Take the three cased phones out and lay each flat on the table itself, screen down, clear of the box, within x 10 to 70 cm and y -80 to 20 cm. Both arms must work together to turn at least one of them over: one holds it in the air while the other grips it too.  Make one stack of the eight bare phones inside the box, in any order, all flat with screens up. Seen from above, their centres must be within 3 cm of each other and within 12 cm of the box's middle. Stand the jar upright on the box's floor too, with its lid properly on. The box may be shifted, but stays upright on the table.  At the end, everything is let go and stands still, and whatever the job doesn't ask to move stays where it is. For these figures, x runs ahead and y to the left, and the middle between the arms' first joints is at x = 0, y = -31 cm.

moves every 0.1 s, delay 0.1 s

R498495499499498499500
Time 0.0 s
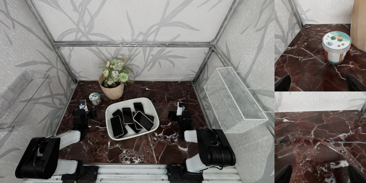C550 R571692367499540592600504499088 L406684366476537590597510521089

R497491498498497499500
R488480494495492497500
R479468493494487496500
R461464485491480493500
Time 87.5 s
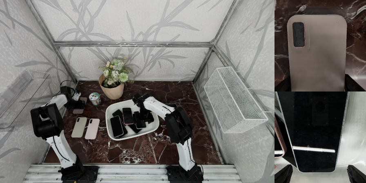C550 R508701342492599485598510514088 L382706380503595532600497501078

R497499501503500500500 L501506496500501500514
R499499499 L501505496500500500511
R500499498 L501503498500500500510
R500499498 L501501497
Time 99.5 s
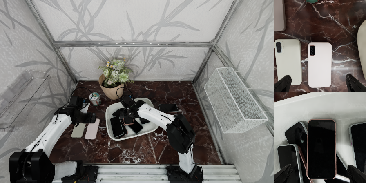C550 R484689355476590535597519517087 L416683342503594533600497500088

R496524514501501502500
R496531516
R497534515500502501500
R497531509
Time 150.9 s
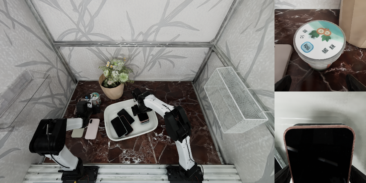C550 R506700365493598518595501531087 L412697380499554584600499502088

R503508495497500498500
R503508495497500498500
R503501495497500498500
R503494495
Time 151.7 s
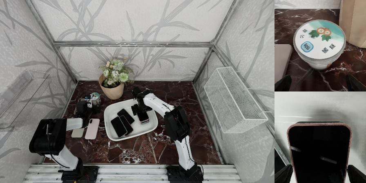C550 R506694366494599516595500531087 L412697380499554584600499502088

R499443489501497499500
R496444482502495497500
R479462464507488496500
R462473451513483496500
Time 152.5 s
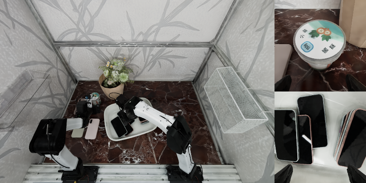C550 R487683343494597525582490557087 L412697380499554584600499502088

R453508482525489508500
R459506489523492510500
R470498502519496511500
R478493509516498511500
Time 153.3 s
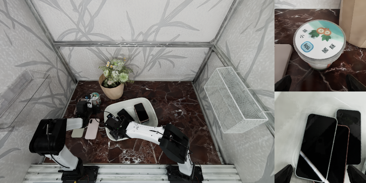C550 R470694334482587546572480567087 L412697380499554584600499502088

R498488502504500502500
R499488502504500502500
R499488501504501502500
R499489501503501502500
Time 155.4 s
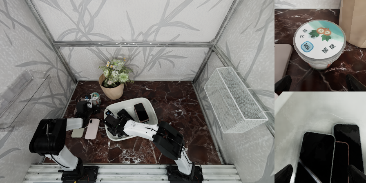C550 R465697342479583552575479563087 L412697380499554584600499502088

R493516502
R495514501498498499500
R496515500497498498500
R497516499497498498500
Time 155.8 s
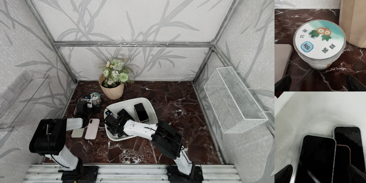C550 R464697343478582553576480562087 L412697380499554584600499502088

R498517499497498498500
R500516498497498497500
R500510499498499498500
R500504499
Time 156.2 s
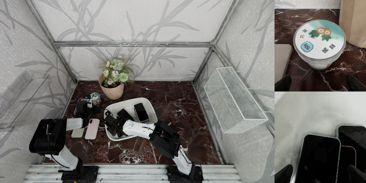C550 R463702343479583551574480564087 L412697380499554584600499502088

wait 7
R499501501
R499502501
R499505502
R499507502
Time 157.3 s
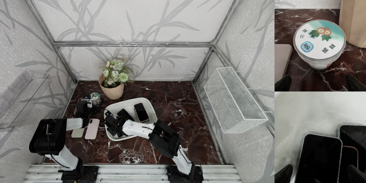C550 R463702343478583551574480564087 L412697380499554584600499502088

R499509503
R499511503
R499509502
R498508501
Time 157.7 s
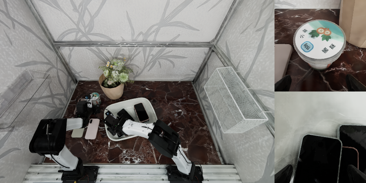C550 R463703344479583551575480564087 L412697380499554584600499502088

R499506500
R499506500
R498506500
R498506500
R499506500
R500505500
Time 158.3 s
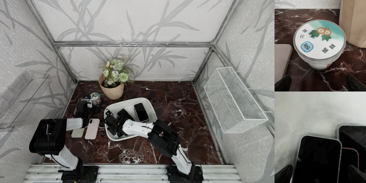C550 R463703345479583551575480563087 L412697380499554584600499502088

R500504499500499500469
R500504499500499500469
R502503499500500499481
R504503498500500499481
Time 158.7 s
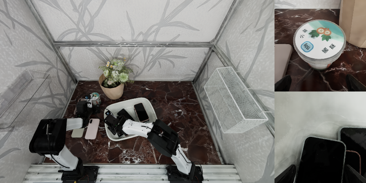C550 R463704345477583551574481564076 L412697380499554584600499502088

R504503498500501499481
R504498498
R505493497
R504480496
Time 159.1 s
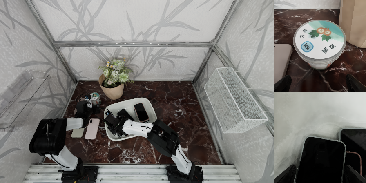C550 R462704345476582552574481564076 L412697380499554584600499502088

R503467496
R502451495
R500437497
R513432507499504504490
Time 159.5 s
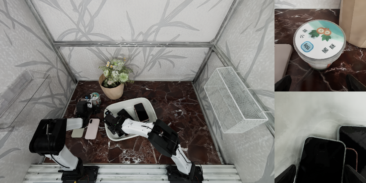C550 R463701344481585549573479565076 L412697380499554584600499502088

R530432516498506507490
R552440526496509509490
R568449538496511511490
R575465539496511511490
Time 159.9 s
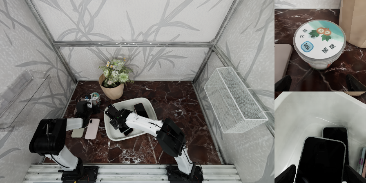C550 R472689349480586547578485561076 L412697380499554584600499502088

R571475536496508511490
R558481532499505512490
R547481531502503513490
R531484524504500512490
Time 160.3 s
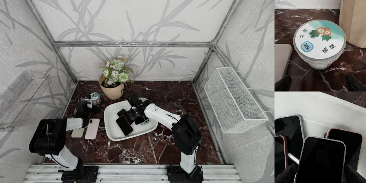C550 R502691362483589542587494548076 L412697380499554584600499502088

R519486520506498511490
R506489512506497508490
R499494504504497506490
R497492500503497504490
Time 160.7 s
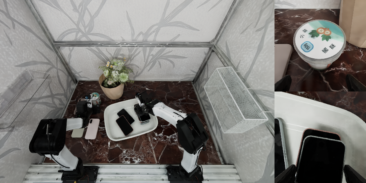C550 R507692368478586545587497548076 L412697380499554584600499502088

R498491498501498504490
R500491497
R501491496
R501491496
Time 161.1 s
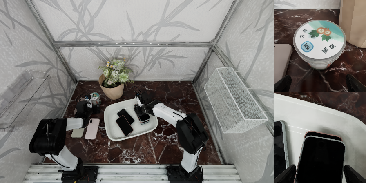C550 R506692368475585546587498549076 L412697380499554584600499502088

R501491496
R502492496
R501492497
R501492499
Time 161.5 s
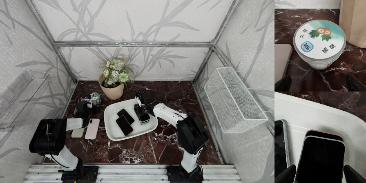C550 R506692367474586545587500550076 L412697380499554584600499502088

R500492501
R499493503
R499493504
R498493505
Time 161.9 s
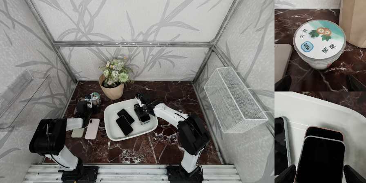C550 R507692366475586544586500550076 L412697380499554584600499502088

R498493505
R498494504
R498495504
R498495504
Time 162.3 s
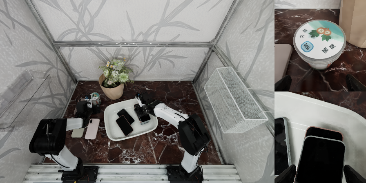C550 R507691366474586544586500550076 L412697380499554584600499502088

R498496504
R498496504
R498496504
R498497503
R499498502
hold
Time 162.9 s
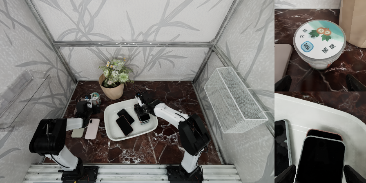C550 R506690367473585545586500550076 L412697380499554584600499502088

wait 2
R499502503
R498505506
R498507506
R499512505
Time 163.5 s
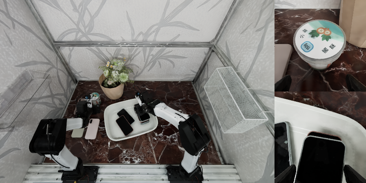C550 R506688368472584547587500550076 L412697380499554584600499502088

R500517502
R501520501497500498490
R501521500497500497490
R502522499496500497490
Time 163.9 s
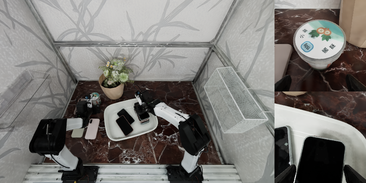C550 R505688369472583548587500550076 L412697380499554584600499502088

R502522499496500497490
R502521498496500497490
R502521498496500497490
R502521498496500497490
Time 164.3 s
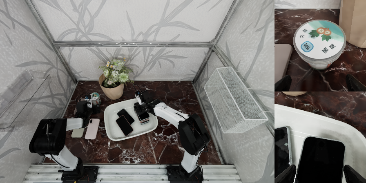C550 R505689370472583548587500550076 L412697380499554584600499502088

R502518498496500497514
R502512497498500498513
R502505498499500499511
R503506497
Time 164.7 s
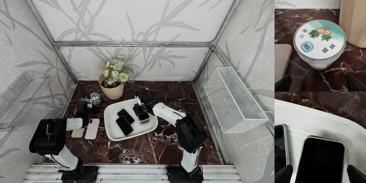C550 R505691370472584547587500550087 L412697380499554584600499502088

R504506496
R504506495
R504500495
R503494496
R503477496
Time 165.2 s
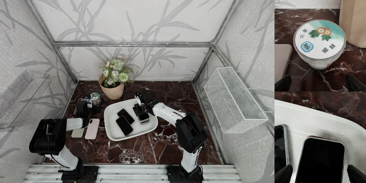C550 R505692369473585546587500550087 L412697380499554584600499502088

R502459498
R489450490497499497500
R479450479495498494500
R464471458491498488500
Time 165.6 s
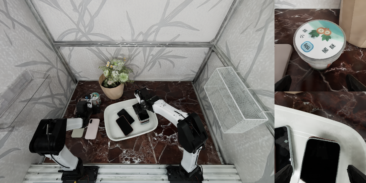C550 R503681370475586545586499550087 L412697380499554584600499502088

R452498440486498483500
R451528432484499478500
R458542433484501474500
R472540445489503475500
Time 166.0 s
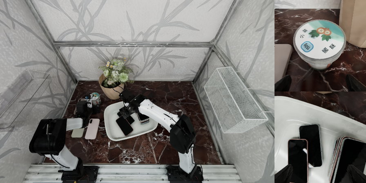C550 R484680355482592536582494558087 L412697380499554584600499502088

R479531458494503479500
R492520473498504484500
R500515485500504488500
R506506493500504491500
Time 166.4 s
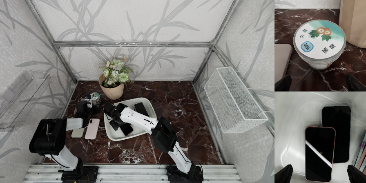C550 R473693342500596528578482560087 L412697380499554584600499502088

R507501497500503494500
R505497498501502496500
R504497497501502497500
R504497497501501497500
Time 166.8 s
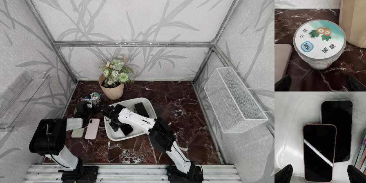C550 R474693342503596528579480559087 L412697380499554584600499502088

R503497496
R502498496
R501498497
hold
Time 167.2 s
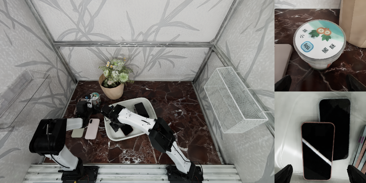C550 R475693341506596529578478558087 L412697380499554584600499502088

hold
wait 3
R499504501500501501500
R499509502
R500519503501501503500
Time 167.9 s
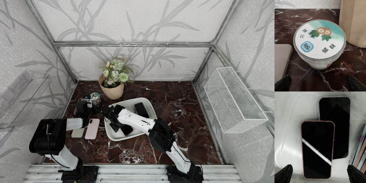C550 R475693341506595529579477558087 L412697380499554584600499502088

R501529504501502503500
R503529504
R498518507502501504500
R496509508502501504500
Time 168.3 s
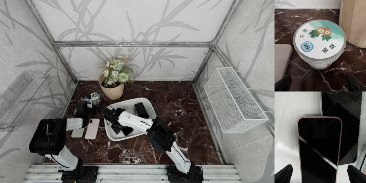C550 R475701341506595529579478557087 L412697380499554584600499502088

R498506505501501503500
R500504504
R502505503
R503505502
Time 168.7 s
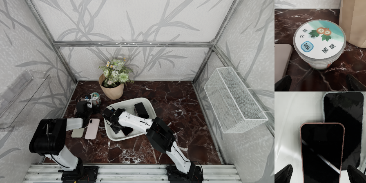C550 R474701341504595531579478557087 L412697380499554584600499502088

R504505502
R504504502
R502502501
hold
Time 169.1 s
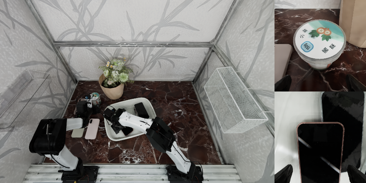C550 R475702342504595530580478556087 L412697380499554584600499502088

hold
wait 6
R500500500
R501501501
R501503502
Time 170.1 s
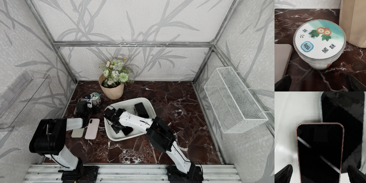C550 R475703342504595530580479556087 L412697380499554584600499502088

R501505502
R501506503
R501506504
R500504504
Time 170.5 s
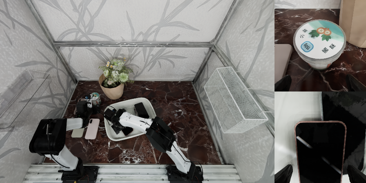C550 R476704342504595530580479556087 L412697380499554584600499502088

R499502504
R500502503
R500502502
R500502502
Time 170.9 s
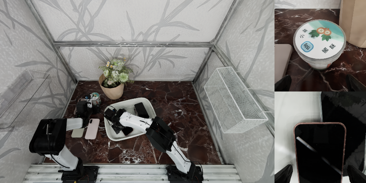C550 R475704342504595530580479556087 L412697380499554584600499502088

R501502502
R500502502
R500502501
R500502500
R500502500
R500502500
R500502500
R500502500
R500503500
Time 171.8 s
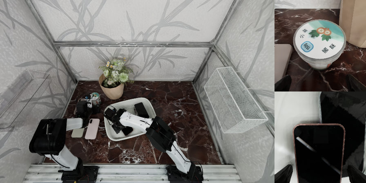C550 R475705343504595530580479556087 L412697380499554584600499502088

R501504500
R500503500
R501502500
R501502500500500500469
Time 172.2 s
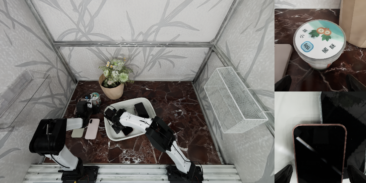C550 R475705343503595530580479556087 L412697380499554584600499502088

R501502500500500499469
R501501500500500499483
R502501500500500499485
R502501500500500499485
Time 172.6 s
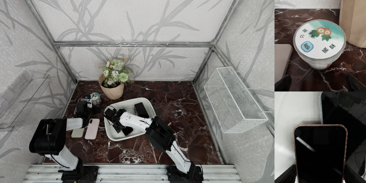C550 R475705343503595530580479556072 L412697380499554584600499502088

R502501500500500499485
R501497500
R501492499
R500480499
R499467498
R497452498
R495443498
R501440501500502502490
